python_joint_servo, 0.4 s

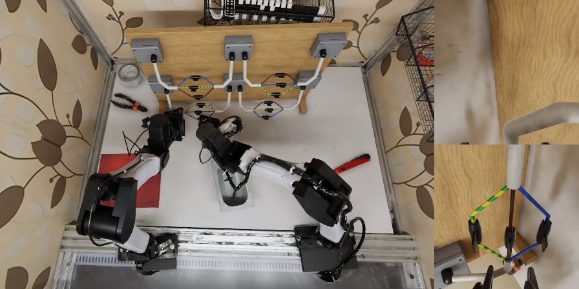R joints 51 119 79 8 27 116, 412 90 123, 82 31 -48, -51 1 -86, 27. L joints -15 103 47 25 5 -96, 454 172 91, 80 -31 -51, 53 -2 85, 48. Camera 66 55 886, 32 -1 -95, -6 -100 -1
right.servo_j([0.892, 2.083, 1.387, 0.138, 0.473, 2.024])
right.gripper.move(0.027)
left.servo_j([-0.254, 1.802, 0.812, 0.442, 0.091, -1.679])
left.gripper.move(0.048)

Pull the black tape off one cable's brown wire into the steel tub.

right.servo_j([0.866, 2.194, 1.512, 0.122, 0.446, 2.007])
left.servo_j([-0.256, 1.855, 0.849, 0.471, 0.079, -1.686])
left.gripper.move(0.046)
